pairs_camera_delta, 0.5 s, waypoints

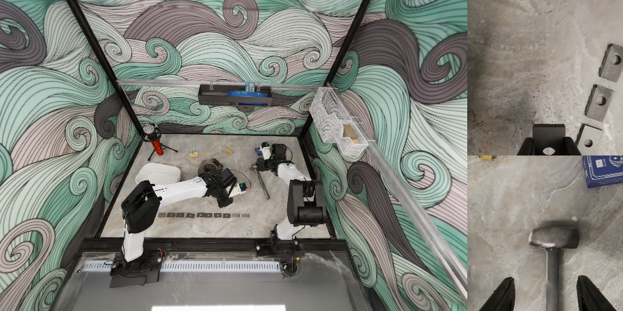R 154 42 953, -30 -2 95, 95 -11 29, 45. L -22 226 860, 33 49 80, 30 75 -59, 22. Camera 882, 3 -63 -77

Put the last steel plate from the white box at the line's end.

R: position x=+0 y=+0 z=+0 rotation rx=-0.1 ry=+0.0 rz=+0.0 grip=+1 | L: position x=+117 y=+38 z=-29 rotation rx=+2.8 ry=+12.6 rz=+10.8 grip=-11
